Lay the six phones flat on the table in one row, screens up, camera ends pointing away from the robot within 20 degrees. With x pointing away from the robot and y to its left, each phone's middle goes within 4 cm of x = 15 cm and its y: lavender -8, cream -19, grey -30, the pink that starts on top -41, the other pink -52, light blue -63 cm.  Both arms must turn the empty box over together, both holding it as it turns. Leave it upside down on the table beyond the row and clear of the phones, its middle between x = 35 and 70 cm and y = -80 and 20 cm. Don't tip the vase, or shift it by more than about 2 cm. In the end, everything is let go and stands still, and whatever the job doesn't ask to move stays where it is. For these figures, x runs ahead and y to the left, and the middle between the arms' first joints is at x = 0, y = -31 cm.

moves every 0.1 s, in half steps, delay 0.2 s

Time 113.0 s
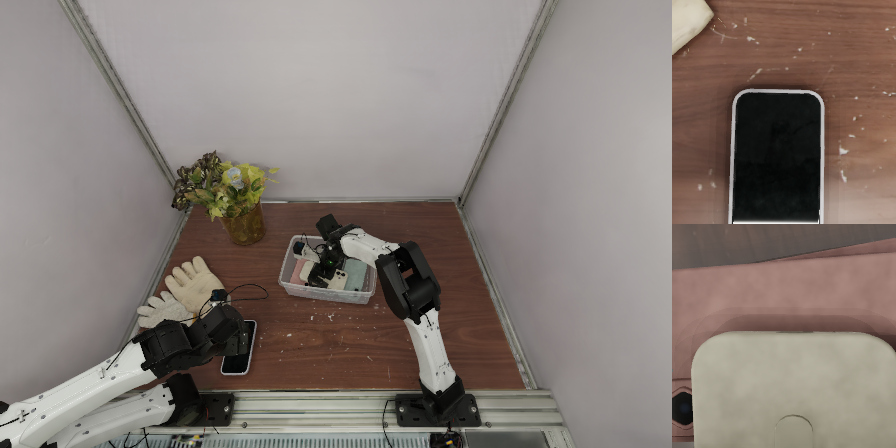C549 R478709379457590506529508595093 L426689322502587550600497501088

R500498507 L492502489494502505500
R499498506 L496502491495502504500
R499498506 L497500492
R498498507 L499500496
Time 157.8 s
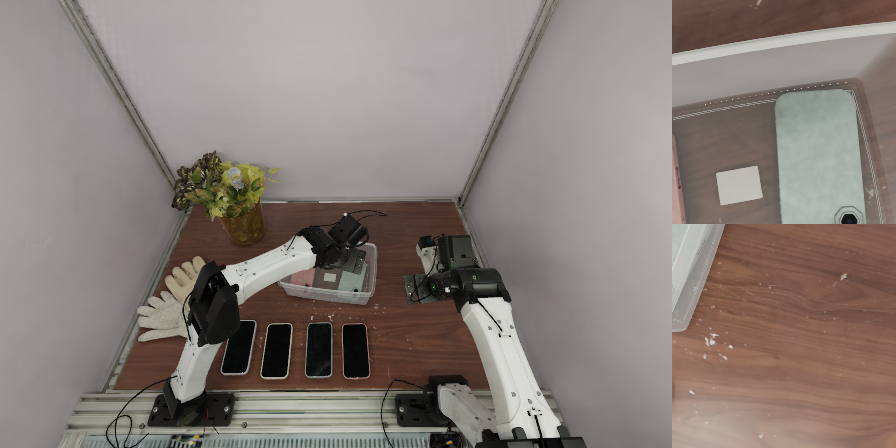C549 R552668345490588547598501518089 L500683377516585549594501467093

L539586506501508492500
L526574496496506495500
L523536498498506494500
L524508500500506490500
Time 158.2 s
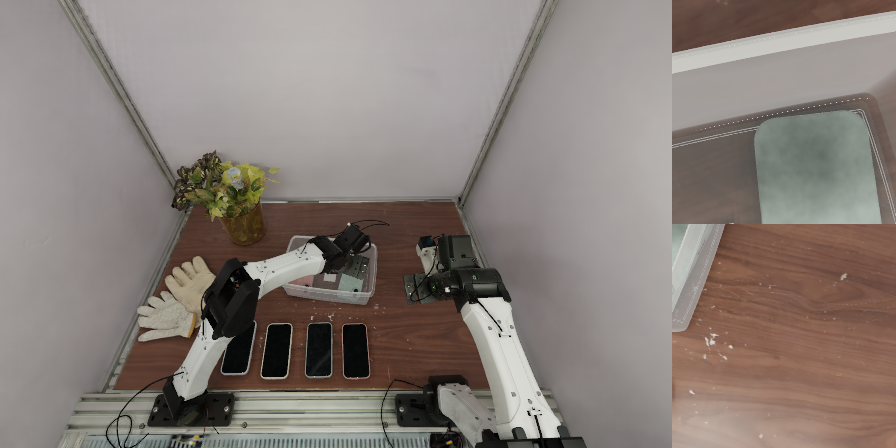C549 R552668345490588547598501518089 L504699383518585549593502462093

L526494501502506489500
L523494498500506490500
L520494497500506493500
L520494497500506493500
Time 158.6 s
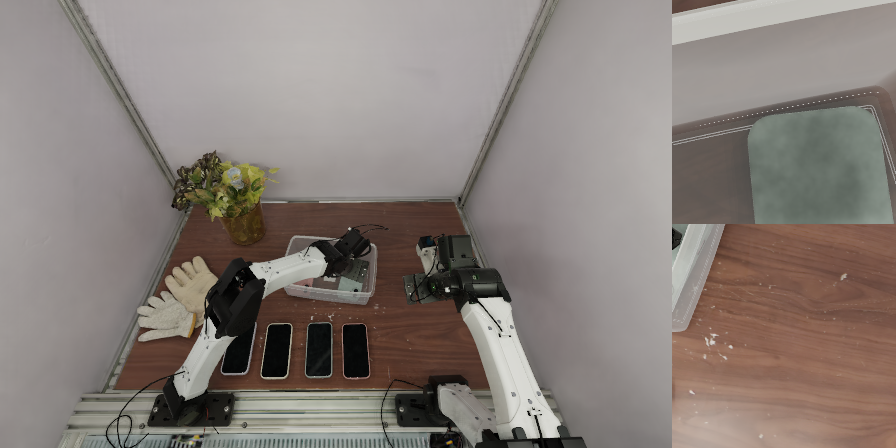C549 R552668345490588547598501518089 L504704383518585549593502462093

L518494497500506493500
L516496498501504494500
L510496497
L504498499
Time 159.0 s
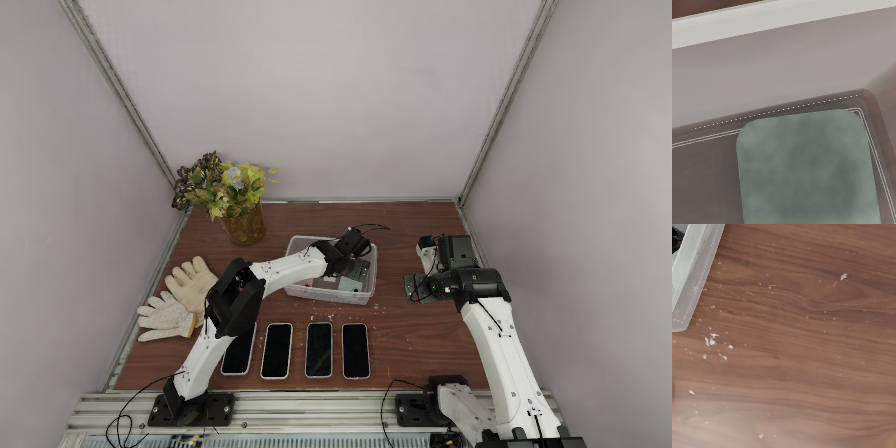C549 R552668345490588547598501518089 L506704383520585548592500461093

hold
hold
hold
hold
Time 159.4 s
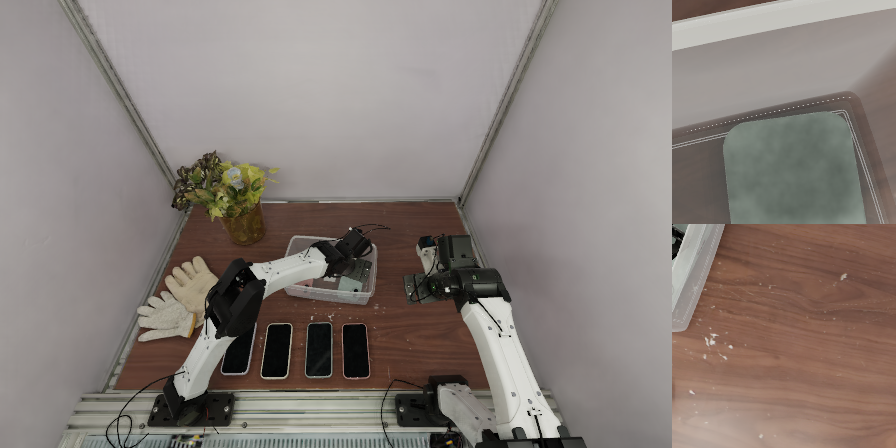C549 R552668345490588547598501518089 L507703383523585548591499460093

hold
L501502504
L505502506502496499500
L510518507
L517536510503494498500
L515552507
L511558505
L503548500500496500500
L497538500
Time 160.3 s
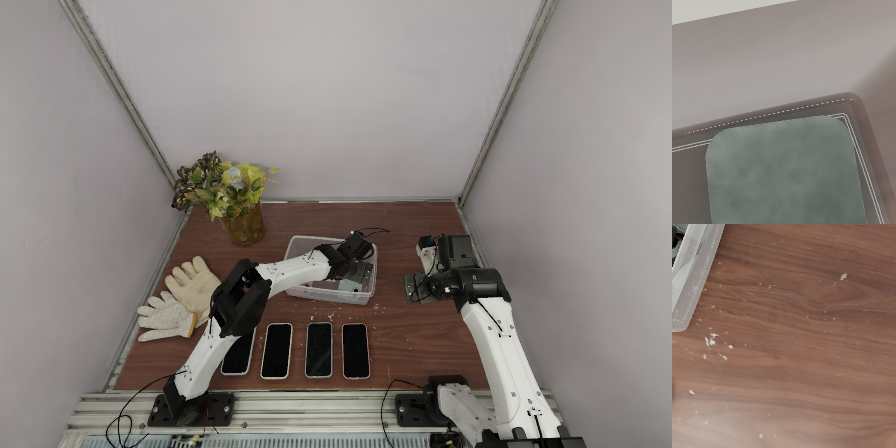C549 R552668345490588547598501518089 L509709383523584548591498459093

L498526501
L498518501
L498514501
L498512501
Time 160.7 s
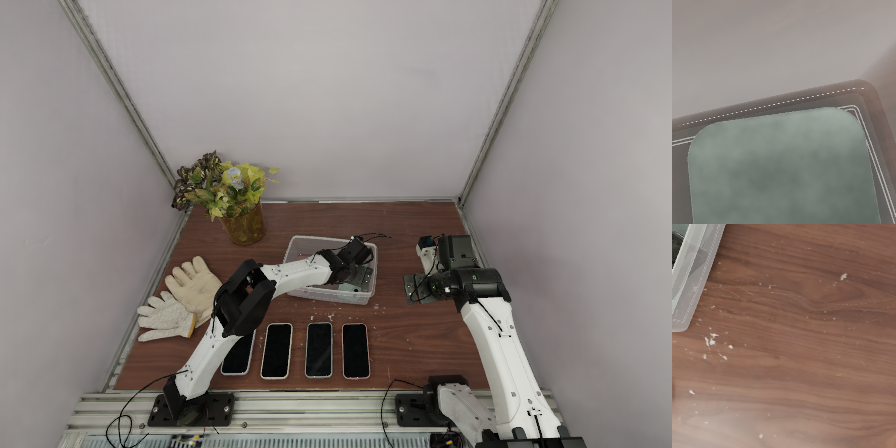C549 R552668345490588547598501518089 L509713383523584548591498460093

L498512501
L498512501
L498512501
L497510500
L497506500
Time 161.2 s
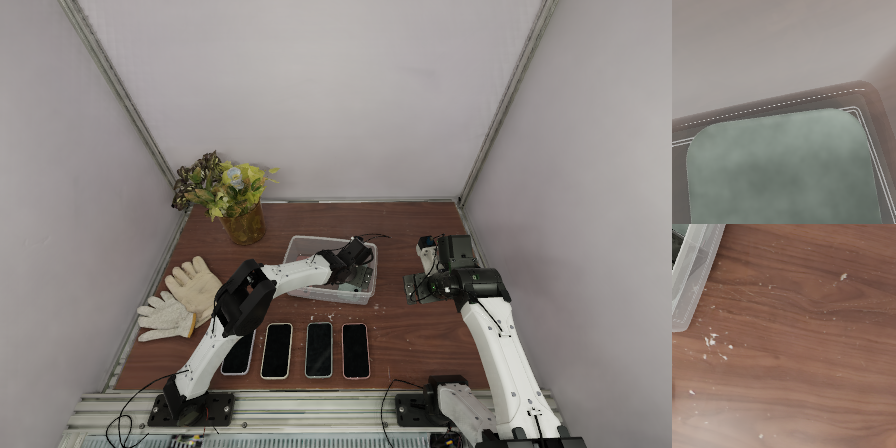C549 R552668345490588547598501518089 L509713383523584549592498460093

L499504498
L498504497
L498504497
L498504497
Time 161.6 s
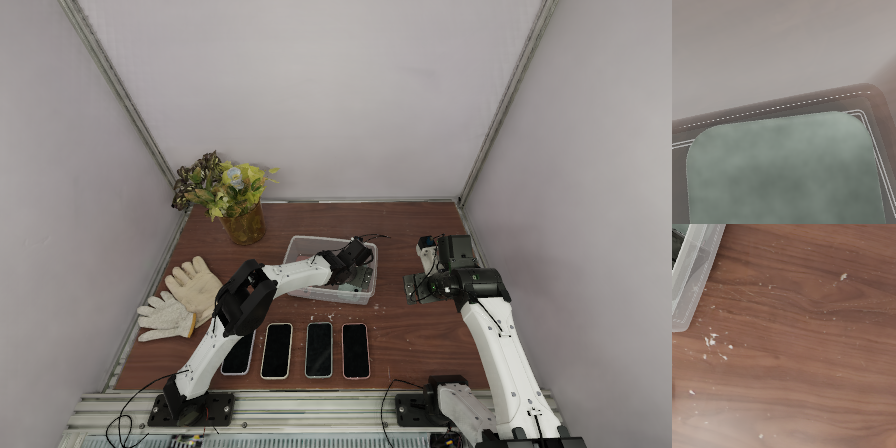C549 R552668345490588547598501518089 L509714383523584549592498461093

L498504497
L498504497
L498504497
L498504497
L498504497
L498504497498500504466
L498504497498500504466
L498504497498500504481
L498504497497500502483
L498502497497500502483
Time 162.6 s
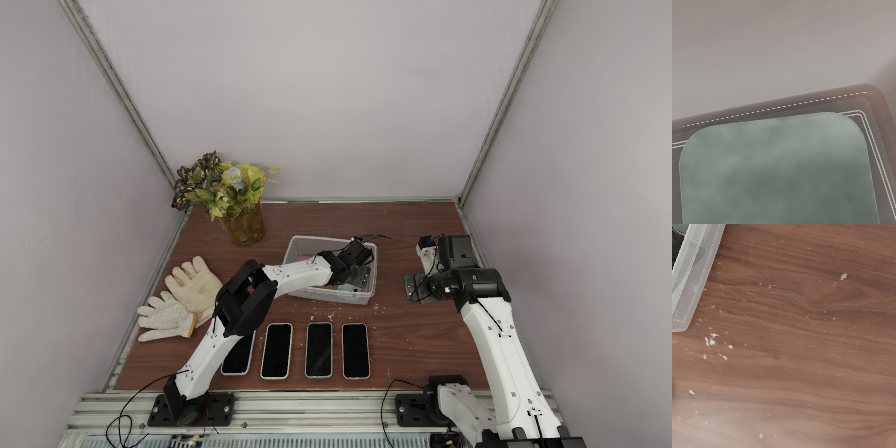C549 R552668345490588547598501518089 L509714383522584550592498462077

L498502497498500501483
L498494501
L496486505
L490448507
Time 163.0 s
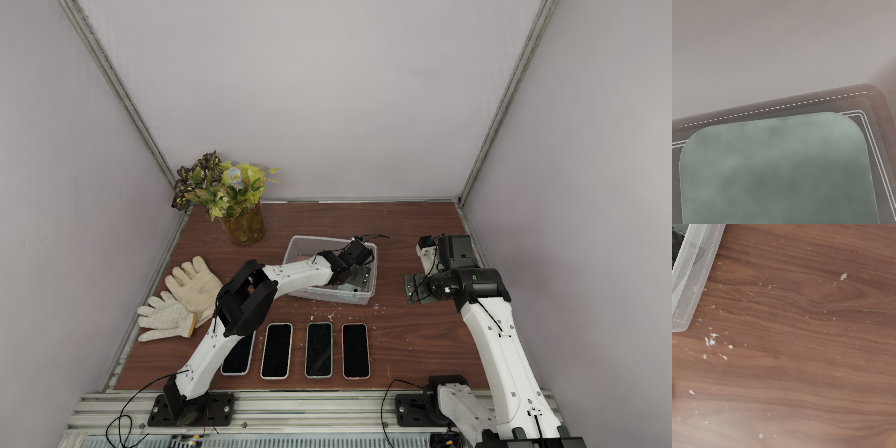C549 R552668345490588547598501518089 L509714383522584550592498462078

L481410509
L474366509
L471322511504502495490
L473292514509502489490
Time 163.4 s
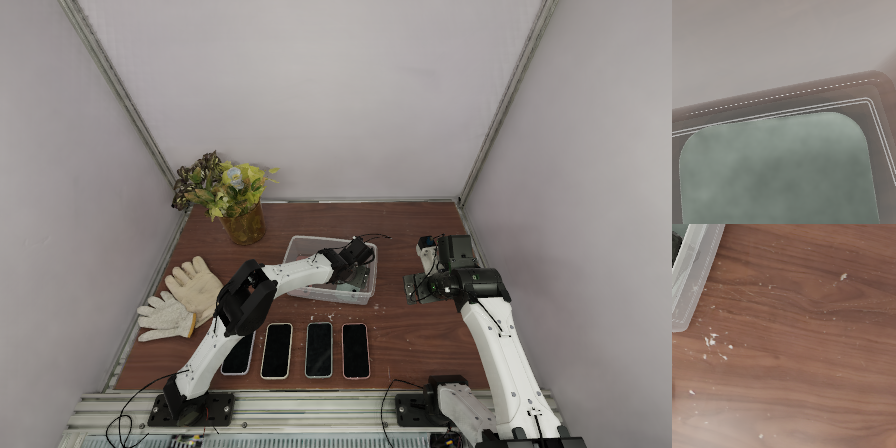C549 R552668345490588547598501518089 L508714382519586547592501462078

L479272515514502485490
L481270494521514477490
L480284473524526472490
L480306445534562465490
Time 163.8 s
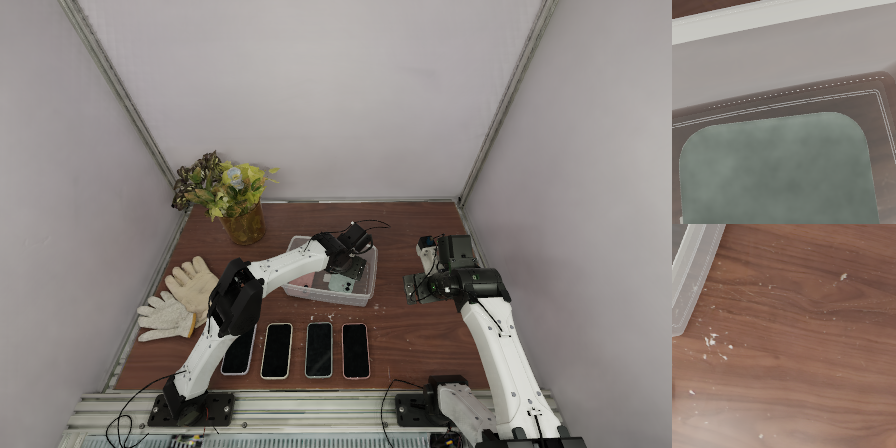C549 R552668345490588547598501518089 L503698381514589542592504461078

L490322433548594457490
R469488508506502525506 L495338429568622450490
R436476514514506549506 L504340435585636443490
R377454518519502597500 L507342438605638441490
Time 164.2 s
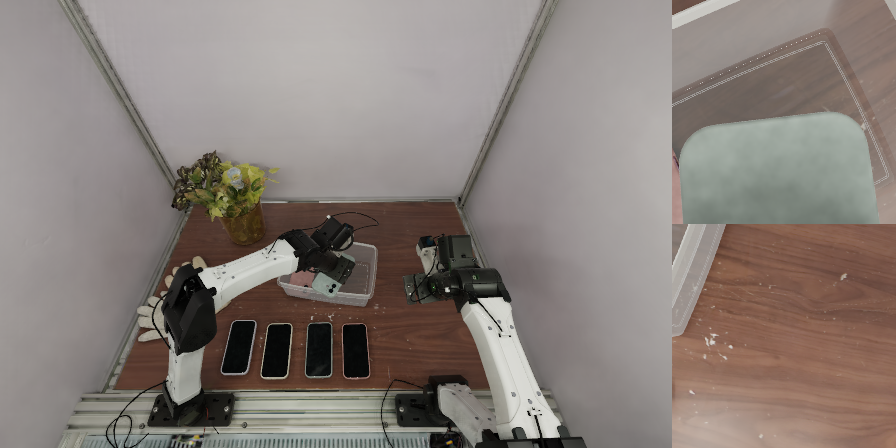C549 R552668345490587547598502518090 L495682367532586539577500437077

R333432518521500633500 L510338436620636437490
R298410511508480657500 L507340428637632437490
R282390503497460668500 L502338422650628435490
R289390493479440651500 L495342419659616433490
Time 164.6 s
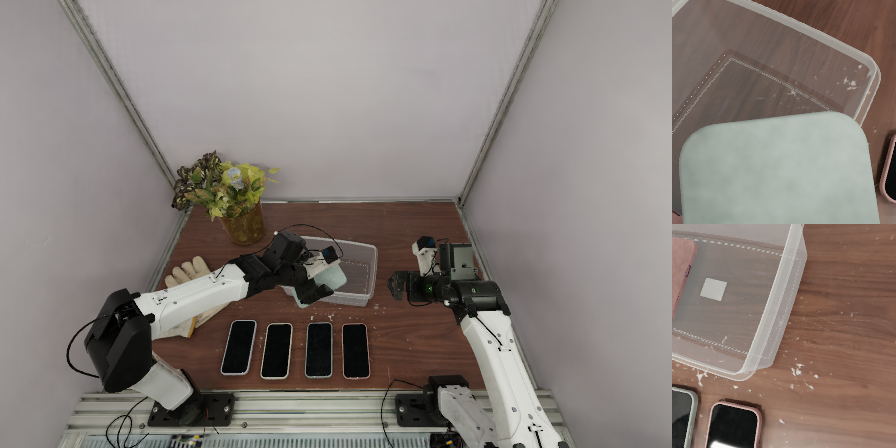C549 R537666346458573554590540516094 L488677354567569528528512405077

R303396481467424631500 L489344417664608433490
R320410478457412601500 L484350413669598433490
R335432477451404578500 L476356409675592434490
R367452481459416552500 L470368408673584435490
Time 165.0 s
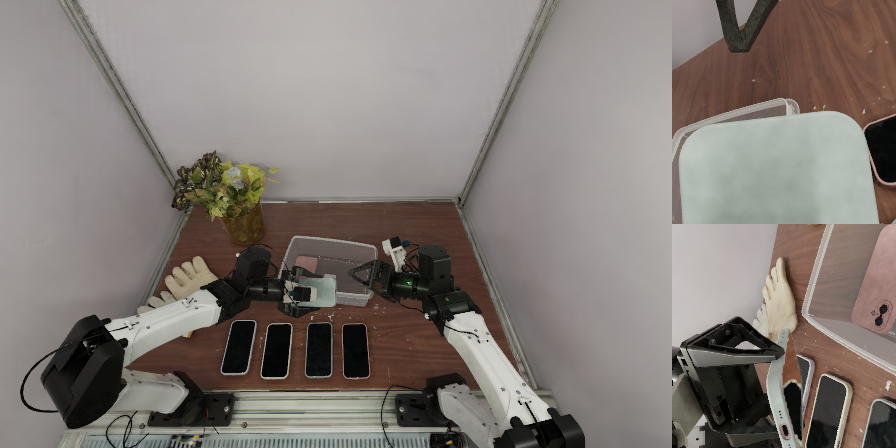C549 R505659346410531531537591519094 L484672342590540514487558420077

R401456486472434536500 L464382407669576436490
R444448494495460524500 L469402431630556447490
R473460497506480515500 L475420449595538460490
R492472496509490509500 L484428467566522469490
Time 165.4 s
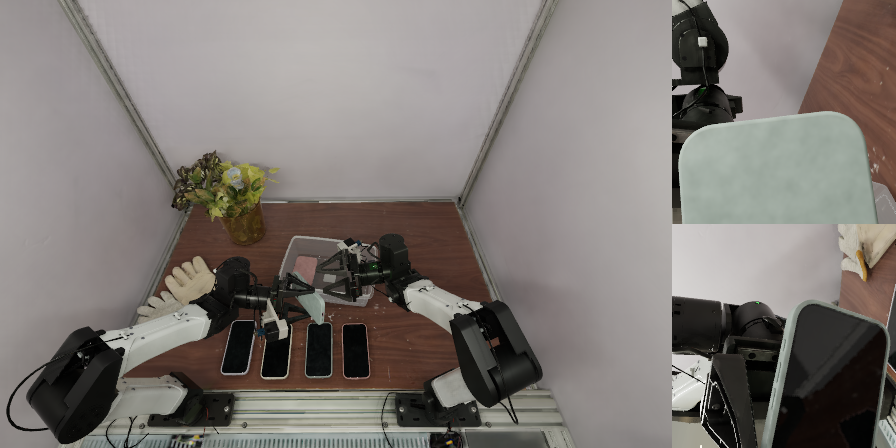C549 R484660345401510490510599496094 L480666332599516496484595475077

R495480496506494505500 L486436478550514476490
R494486499505494504500 L487442482539510479490
R494486499505496504500 L488442484533508481490
R494486499505496504500 L488444487531506482490
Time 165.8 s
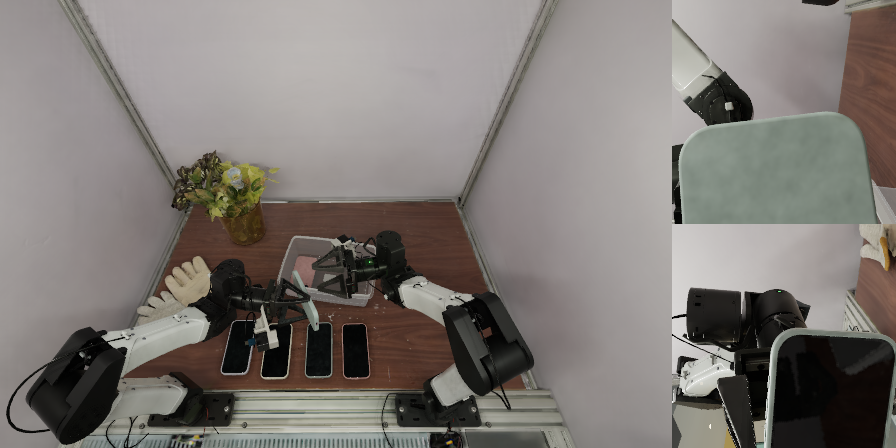C549 R483658345401506486507600497094 L479663328599510488489599496077

R494486499505496504500 L488444487531506482490
R494488499505496504500 L490450490528506484490
R496492501504496502500 L495466494521504487490
L499482498512502493490
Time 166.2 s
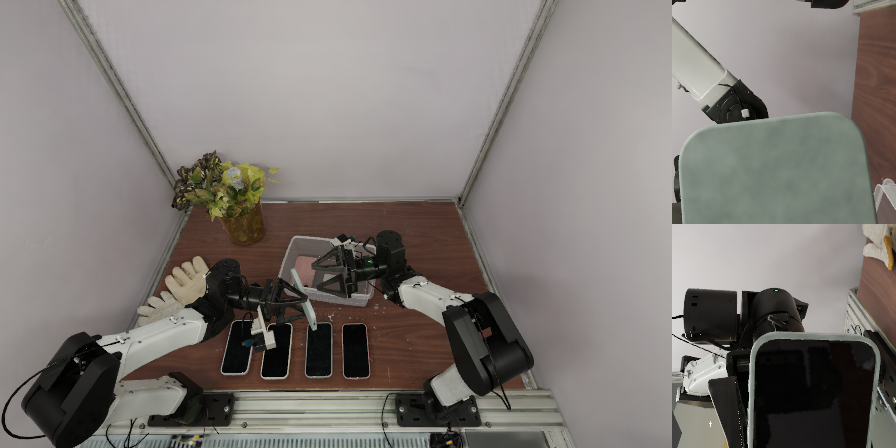C549 R482657345401506486506600497094 L478660328599508487493600501077

L501492502505500496490
hold
hold
L500502503
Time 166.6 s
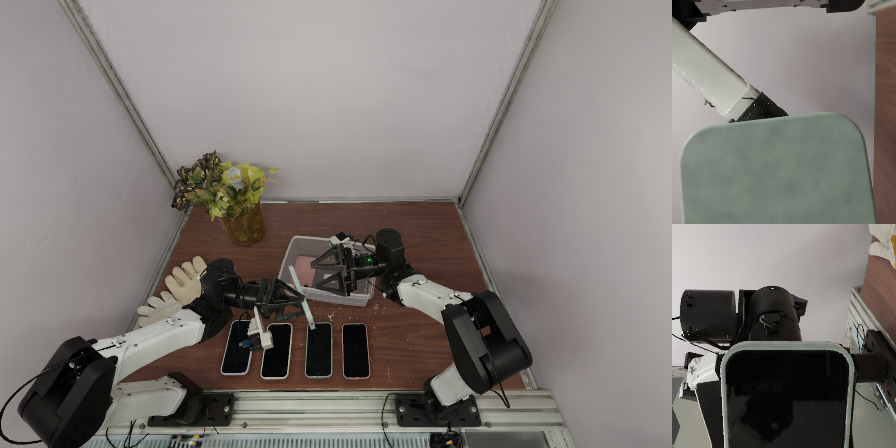C549 R482656345401505484505600500094 L477656326599503485498599511077

L500504503
L500504503
L500504503
L500504503
L501504502
hold
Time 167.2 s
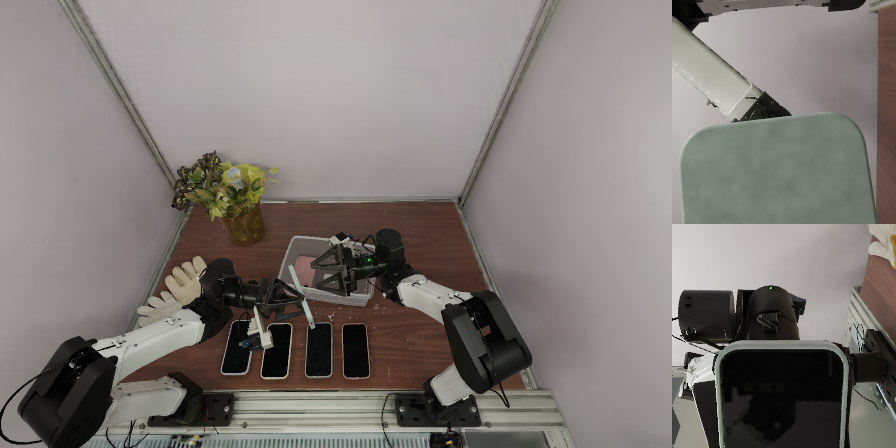C549 R482656345401505484505600499094 L477655326599503485499599512077

hold
R489498491
R476494480500498503500
R458494466498494501500
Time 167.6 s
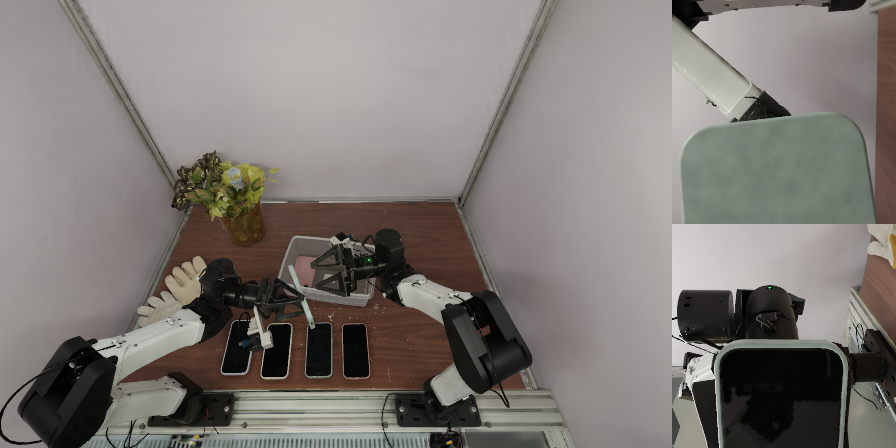C549 R482656345401505484505600499094 L477656326599503485499599511077

R446494460497494502500
R455502466
R466504478496500501500
R485504493
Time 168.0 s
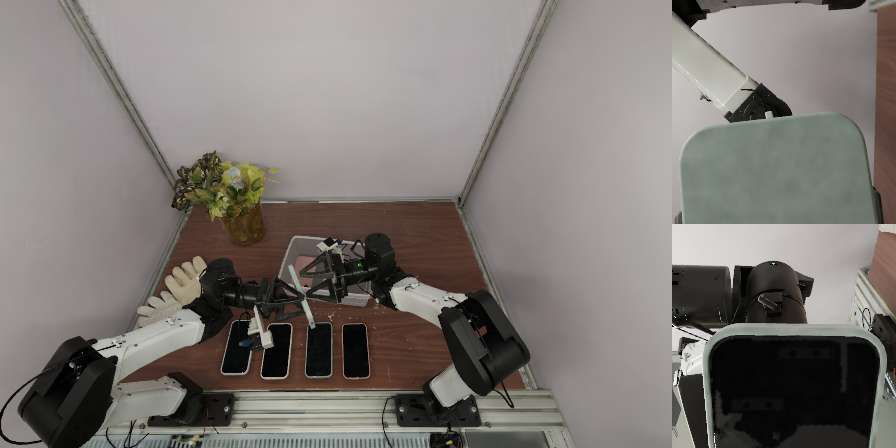C549 R476655339403505478505600500094 L477656327599503486498599510077

R496506501497506500500
R501506504497506500500
R501506504497506500500
R501506502
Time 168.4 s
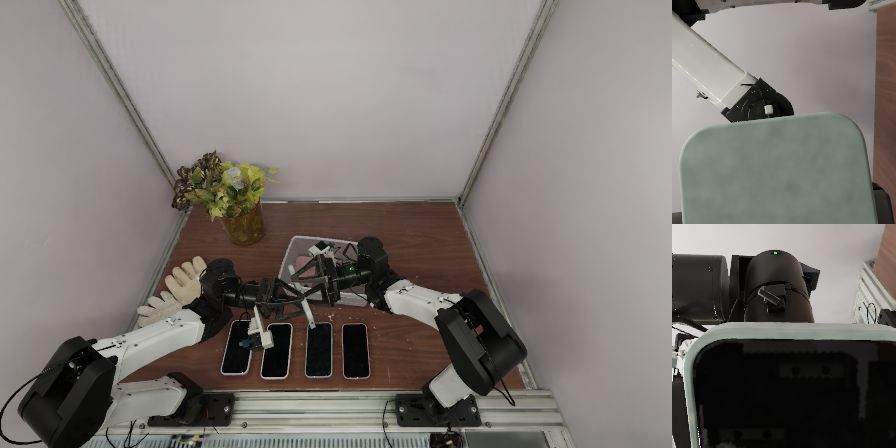C549 R471655336403504476504600500094 L477656327599503486498599510077

R501506502
R501506502
hold
hold
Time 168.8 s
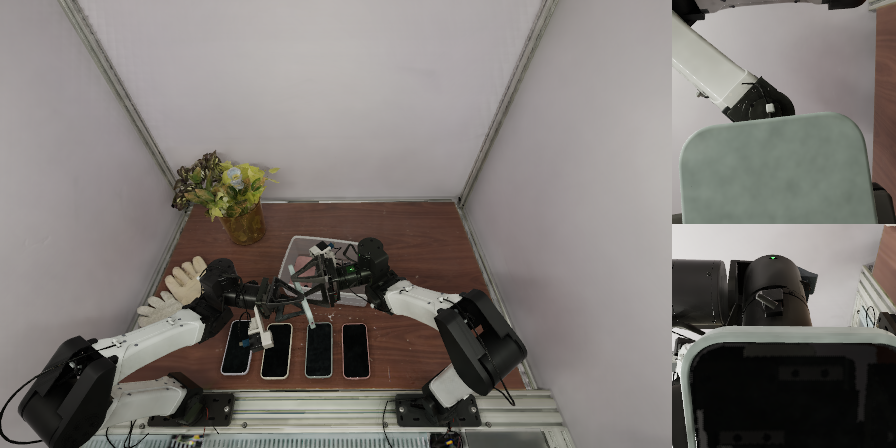C549 R471656336403504477505600499094 L477656327599503486498599510077

hold
hold
R502500499500498500466
R502500499500498500466
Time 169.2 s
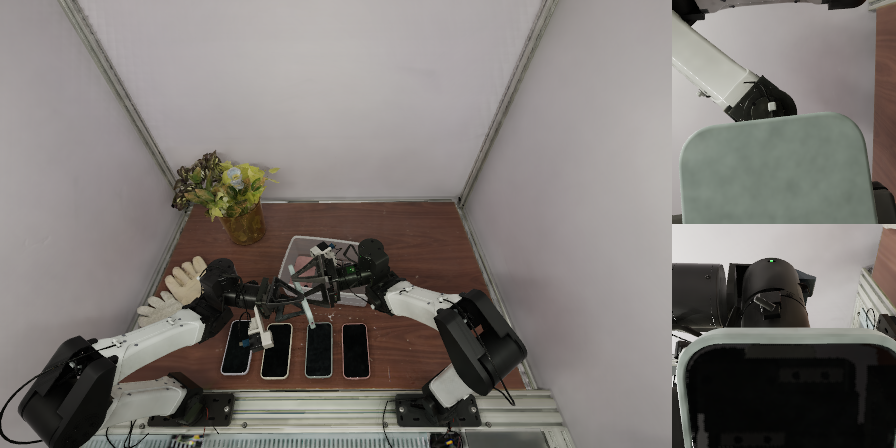C549 R471656336403504478505600499094 L477656327599503486498599510077

R502498499500498500482
R500496500501500502487
R500496500501500502487
R500496500501500502486
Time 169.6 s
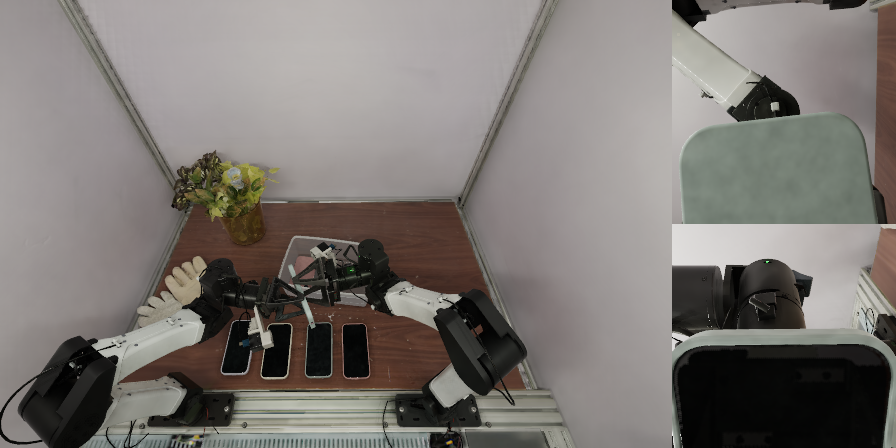C549 R472656336402504478505600498074 L477656327599503486499599511077

hold
R500496500
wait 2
R500496500
R500496500
R500496500
R500496500
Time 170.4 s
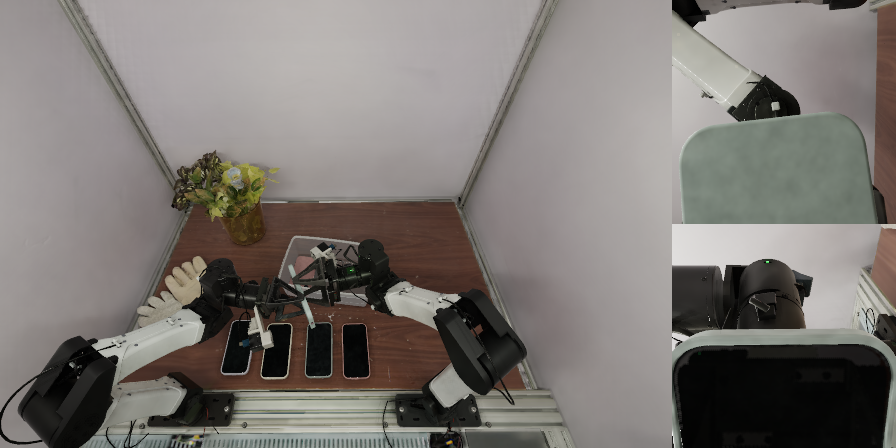C549 R472656336402504478505600498074 L477656327599503486498599511077

R500496500
R500496500
hold
R500496500
R500496500
L500500500500500500517
L500500500500500500517
L500500500500500500514
hold
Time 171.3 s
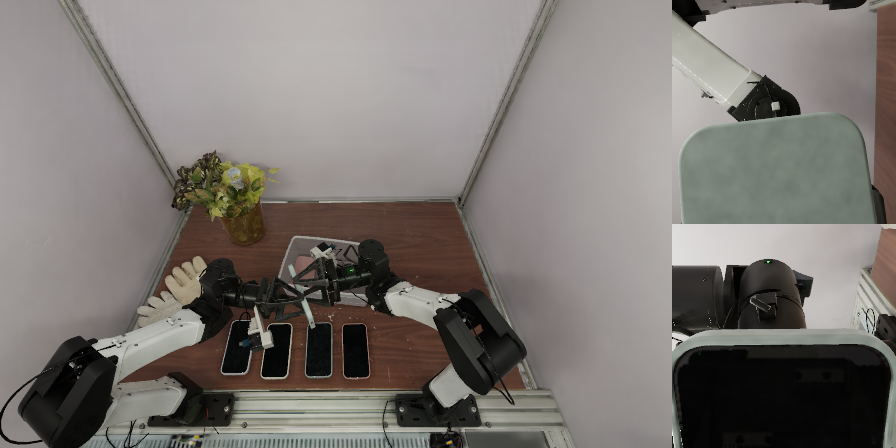C549 R471656336402504478504600498074 L477656327599503486498599510086

hold
hold
R511508502498496497490 L490500497500502500500
R522512503496494495490 L480502493497504502500
R554524520497504490490 L465508493486498505500
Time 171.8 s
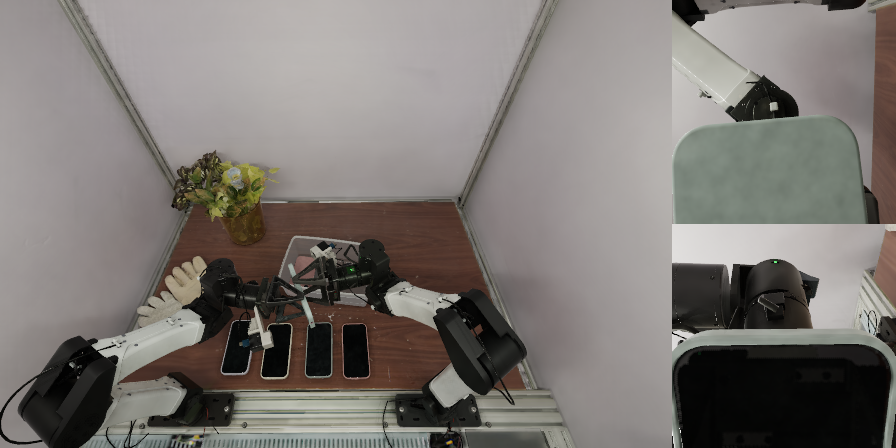C549 R471656336402503478504600499074 L477656327599503486498600510093

R582536537501518487490 L454508491478492507500
R620562526510544470490 L464522512446476515460
R646588500517564453490 L482534533415460523460
R667610465524570431490 L503550565385444532460
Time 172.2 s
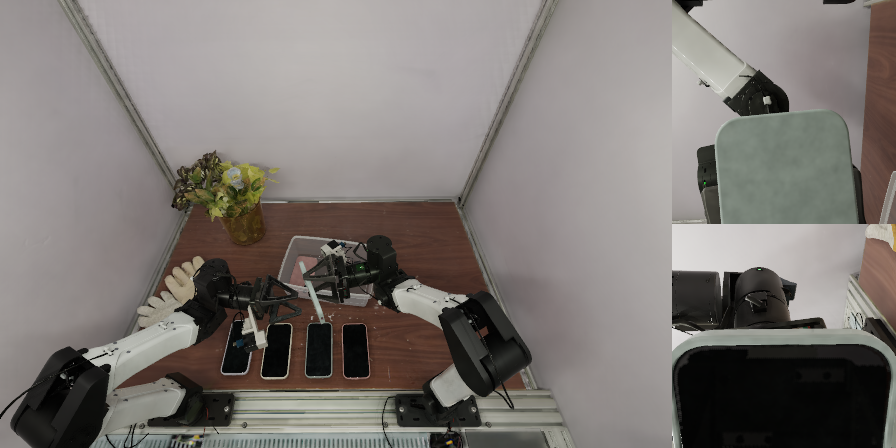C549 R480659341402508484508600497074 L473657327599505490495600504084

R678626449524570413490 L513558585368430537460
R689632444519560394490 L520552595367422535460
R698638435510550379490 L518556596370414536474
R696626436499532370490 L512562595373404536492
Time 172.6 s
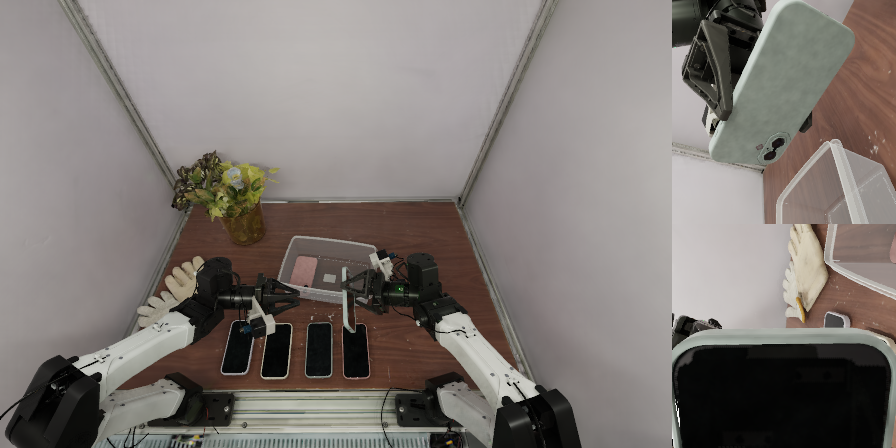C549 R502665339406528521529595507074 L472662334598516506487591461026

R693602438492516367490 L508562596376396536500
R689576446481498368490 L503560599384384538500
R688568452470486371490 L499560600391372540500
R669574463460482388490 L495556598408364540500
